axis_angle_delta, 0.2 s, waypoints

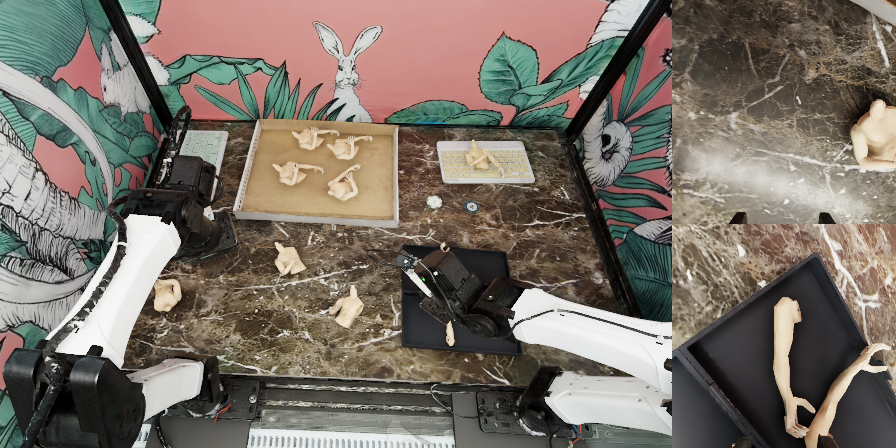R 228 -134 75, 60 8 -79, 68 -57 46, 29. L 246 293 159, 30 -1 -95, 37 -92 12, 33. Camera -119 46 831, 54 3 -84, 5 -100 -1

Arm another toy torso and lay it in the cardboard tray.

right position: 0.0 0.0 0.0; gripper: 2.9
left position: -4.0 2.6 -1.3; rotation: 0.92 0.22 -0.33 5.6; gripper: 3.2
